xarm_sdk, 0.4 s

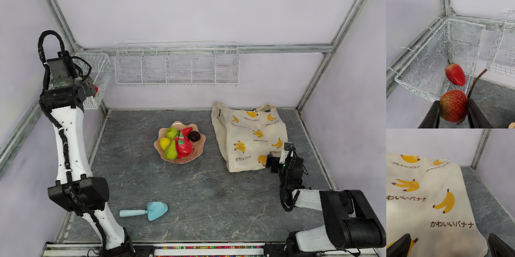R 371 -341 97, 91 -24 -35, -21 -97 12, 96. L 479 460 418, 81 35 -48, 38 -93 -3, 33. Camera -112 57 891, 63 0 -78, -1 -100 -1
right.set_servo_cartesian([370.9, -341.3, 96.9, 161.7, -68.4, 4.8])
right.set_gripper_position(847)
left.set_servo_cartesian([479.0, 460.1, 417.6, -175.9, -61.5, 18.6])
left.set_gripper_position(288)

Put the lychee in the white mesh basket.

right.set_servo_cartesian([370.9, -341.3, 97.0, 161.7, -68.4, 4.8])
left.set_servo_cartesian([540.8, 499.6, 410.2, -172.5, -66.1, 11.9])
left.set_gripper_position(3)
